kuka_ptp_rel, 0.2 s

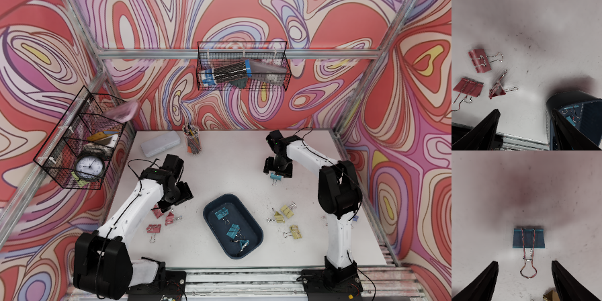R joints 20 122 98 -59 4 34, 415 -168 57, 13 -3 -99, -25 -97 0, 71. L joints -14 77 59 -61 -1 -40, 251 244 122, 19 -4 -98, 45 -88 13, 69. Camera -124 63 884, 64 0 -77, -1 -100 0

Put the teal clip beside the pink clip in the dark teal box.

R: PTP_REL {A1 0.05, A2 0.15, A3 -0.31, A4 0.58, A5 0.14, A6 0.24}
R: GRIP(71.6)
L: GRIP(68.8)
